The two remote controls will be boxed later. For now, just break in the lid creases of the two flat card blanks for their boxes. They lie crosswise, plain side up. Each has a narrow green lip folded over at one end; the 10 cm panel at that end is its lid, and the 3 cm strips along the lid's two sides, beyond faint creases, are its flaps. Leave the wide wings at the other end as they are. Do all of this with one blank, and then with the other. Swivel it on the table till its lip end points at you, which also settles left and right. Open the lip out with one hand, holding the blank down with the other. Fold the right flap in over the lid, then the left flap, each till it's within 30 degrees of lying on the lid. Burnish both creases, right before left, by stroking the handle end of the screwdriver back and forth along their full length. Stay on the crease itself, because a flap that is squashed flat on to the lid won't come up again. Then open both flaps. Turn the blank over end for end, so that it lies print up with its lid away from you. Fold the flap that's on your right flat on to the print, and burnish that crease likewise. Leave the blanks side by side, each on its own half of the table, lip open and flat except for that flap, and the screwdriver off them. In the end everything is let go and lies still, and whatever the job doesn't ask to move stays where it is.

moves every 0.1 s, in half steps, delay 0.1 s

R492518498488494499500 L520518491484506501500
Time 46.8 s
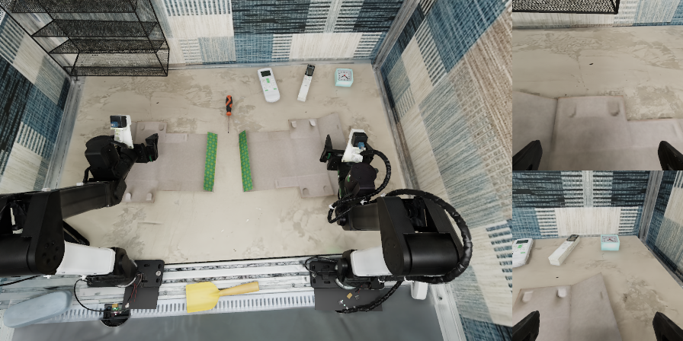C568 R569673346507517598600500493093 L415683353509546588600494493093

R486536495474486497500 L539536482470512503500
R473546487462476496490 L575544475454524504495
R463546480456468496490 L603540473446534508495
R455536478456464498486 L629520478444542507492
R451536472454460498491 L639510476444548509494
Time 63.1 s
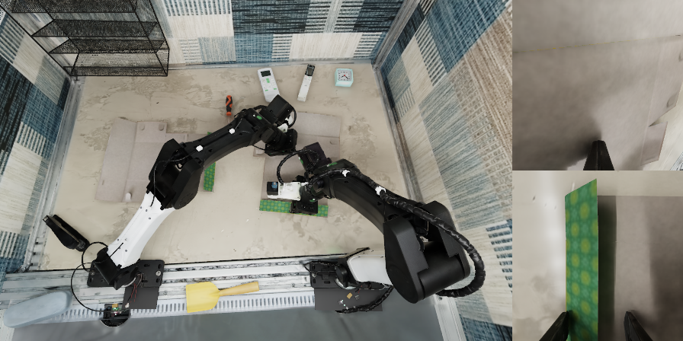C568 R531699302468594495509508599045 L537699345560580498580440490000

R503504474494502498500 L428620451474494547500
R504504466494502498500 L434606455476496543500
R506506454492502496500 L440592459478496537500
R506502446490502496500 L440592459476496537500
R509498442488500493500 L440592457476496537500
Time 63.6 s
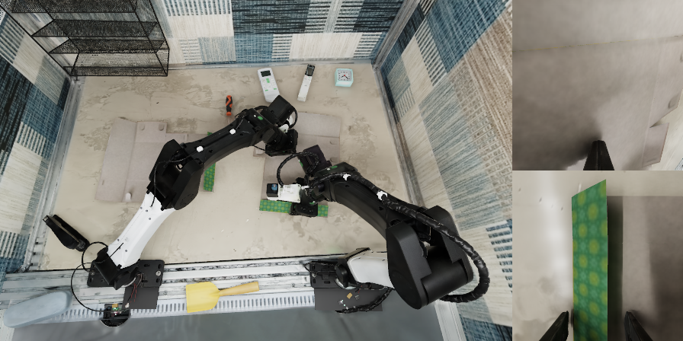C568 R531698298467594495510509599045 L537699345559581500580442490000

R506484456490502496500 L440592459476496537500
R501468472496502496500 L440592459476496537500
R504476466494504496500 L440592459476496537500
R506484456494504496500 L440592459476496535500
R504492454496504496500 L440592459476496535500
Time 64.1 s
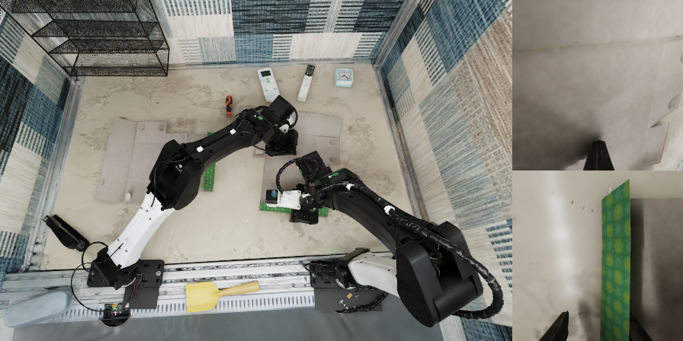C568 R530695294468594494510510599045 L537699345558581500581442490000

R502500452 L440592459476496535500
R502508454498502498500 L440592459476496535500
R502514458 L440592459476496535500
R504520462 L440594459476496535500
R501524468500500498500 L440592459476496535500
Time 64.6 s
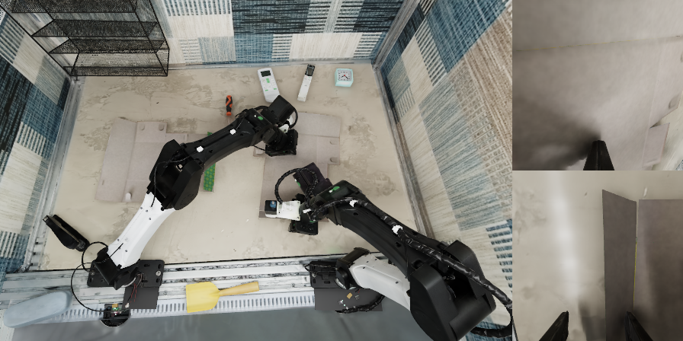C568 R530697285468594493510511599045 L537699345558581500581442490000

R503522480500500498500 L440592459474496535500
R505518488500498498500 L440594459474496535500
R513518485496500494500 L451574466479496529500
R519520479492500492500 L465554470483498521500
R521498481490498492500 L492494490494500504500
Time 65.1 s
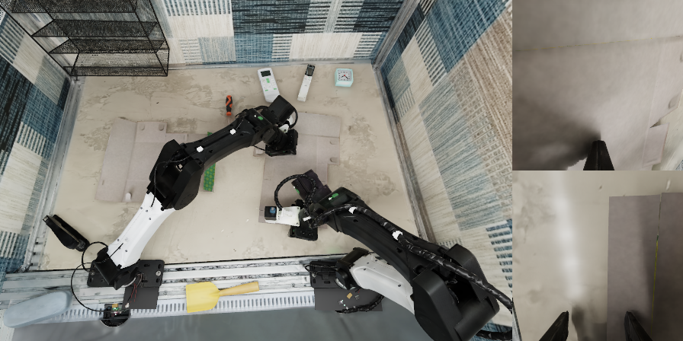C568 R530698284467594493510510599045 L537699345558581500581442490000

R521476483488494489500 L518434505505502486500
R520452511490498492500 L504428500502500490500
R516432543494502494500 L486424491500498494500
R513444557498524496500 L485406487502498494500
R518466543498542494500 L488386489504500490500
R537488522489568487500 L506382502509500486500
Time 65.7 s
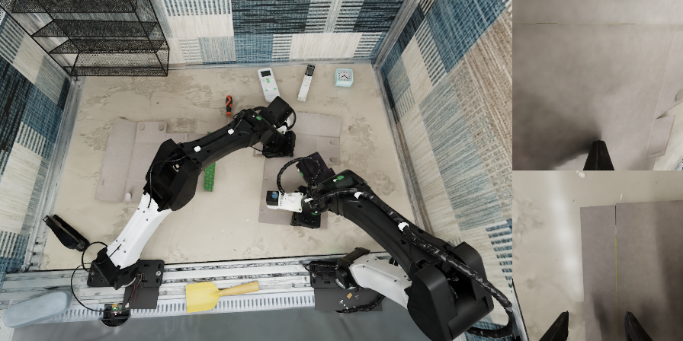C568 R532689292469595495522513597045 L533696342556583498583444491000

R551492522483592481500 L516386509509500484500
R561490529483606479505 L520400507509500484500
R565490531481612479505 L524404505511500482500
R565486533483612479505 L516416495511498486500
R564486535483612479500 L511418488511494488500
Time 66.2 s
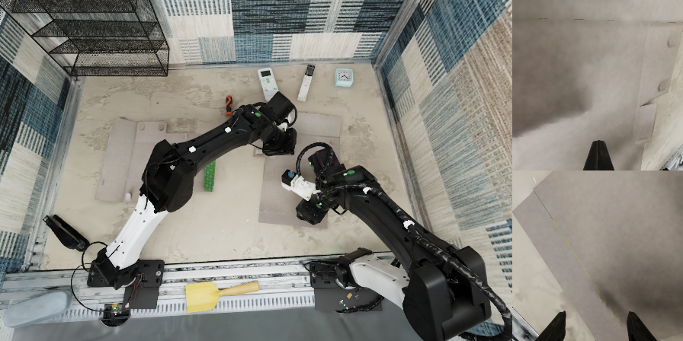C568 R541689296477597500572517567051 L534692341556583499583445490000

R563488533483610479500 L494426452508492496500
R565490531483610479500 L485430423506490500500
R560488539489604481505 L479434389504492504500
R556486547493598484505 L486436375504494504500
R544514538497572486500 L495448394504496498500
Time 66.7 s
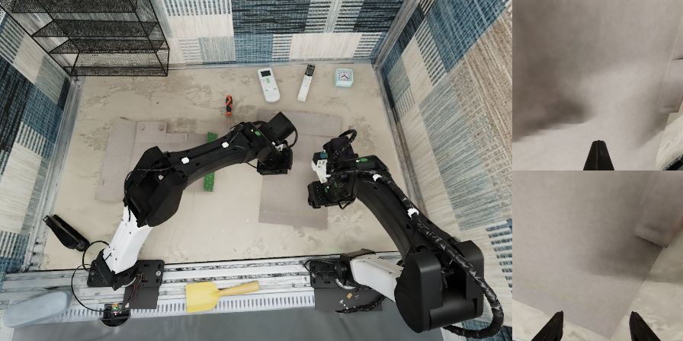C568 R552688304487599502599512508056 L527693319544590496590456493000

R535542526496550490500 L504462418504498494500
R522552505496524492500 L506488464502498492500
R512550491494506496500 L506506498500496492500
R506524494 L511488521503494488500
R504502502 L517472527503494486500
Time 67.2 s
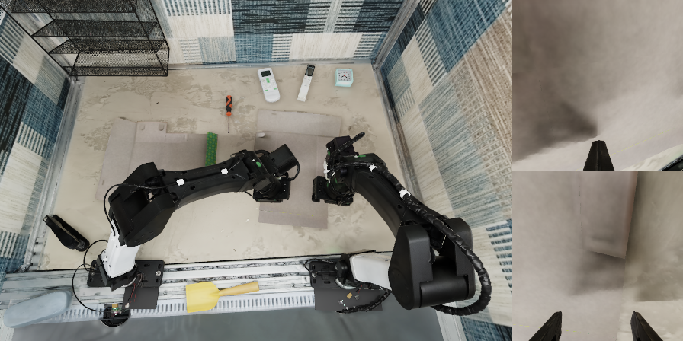C568 R555696304490600499599509490056 L524697305539592493591461491000

R506496504 L517468525503494488500
R506496502 L515468521501496488500
R506496502 L515468519501496488500
R506496502 L515468519501496488500
R508496502 L515468519503496488500
R508496502 L517468519503496488500
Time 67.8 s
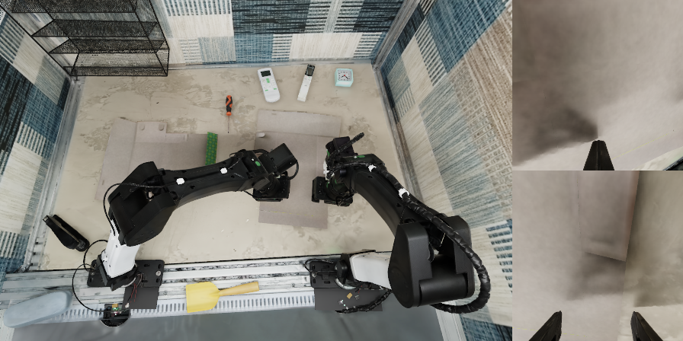C568 R555696304490600499599509490056 L524697306540592494591460491000

R506496502 L515470517502496490500
R504496502 L516470511500498490500
R504496502 L516472507500500492500
R502496502 L512478503500500494500
R502496502 L506484500
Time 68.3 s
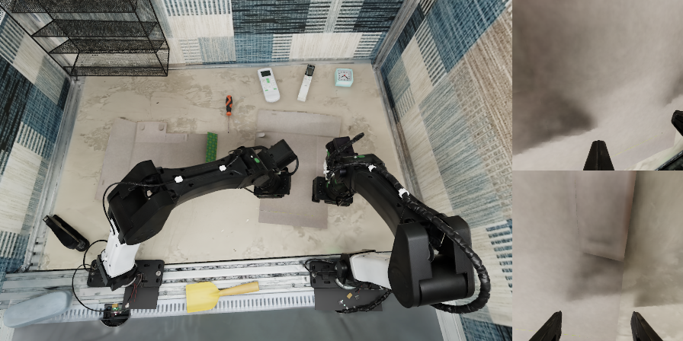C568 R555696304491600499599509490056 L526695308543590495590457493000

R500496502 L500492498
L500494498
L498494498
L498496498
hold
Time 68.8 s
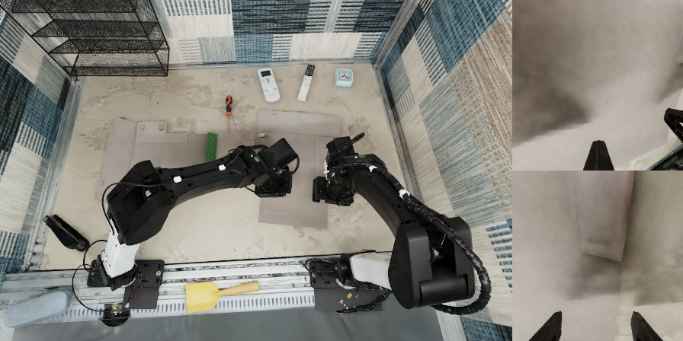C568 R555696305491600500599508490056 L526693308544590496589456493000

hold
L498504498
L498504498
L498504498
L498504498
L498504498
R498510498 L500518492500502500500
R496518494502502502500 L507532484502504500500
R496526494 L502542490
R496534494 L498546498500500500500
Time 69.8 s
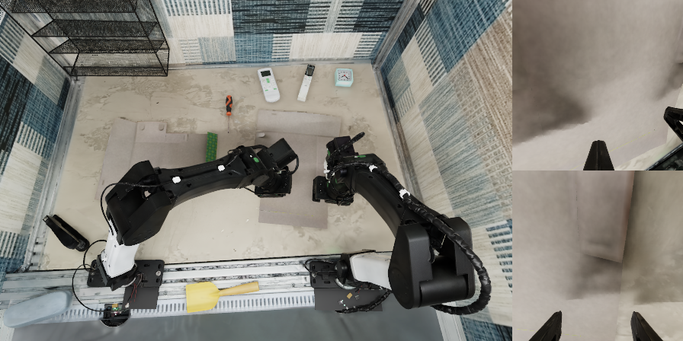C568 R555697305491600501599509490056 L526695308544590495589456492000

R494532492500502504500 L492558500498500506500
R492532492 L484570497496498510500
R480526491498500510500 L457592482491500524500
R470520493497498516500 L429616469486498539500
R458510502499498522500 L423614467484498541500
